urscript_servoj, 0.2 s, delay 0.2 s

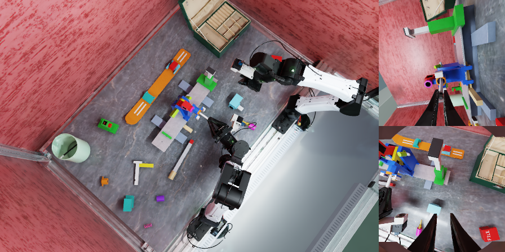R joints 20 61 61 -56 -1 0, 257 -211 203, 52 19 -83, 34 -94 0, 22. L joints -73 112 33 76 -63 99, 252 -13 127, 98 -18 -1, 2 19 -98, 7. Camera 149 255 1323, 13 -16 -98, -77 -64 0
servoj([0.3407, 1.0706, 1.0662, -0.9763, -0.0143, -0.0039]) # right
rq_move(193) # right
servoj([-1.2654, 1.9471, 0.5749, 1.3335, -1.0920, 1.7201]) # left
rq_move(235) # left

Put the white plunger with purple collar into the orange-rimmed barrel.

rq_move(191) # right
servoj([-1.2403, 1.8410, 0.5367, 1.1837, -1.0480, 1.7209]) # left
rq_move(255) # left
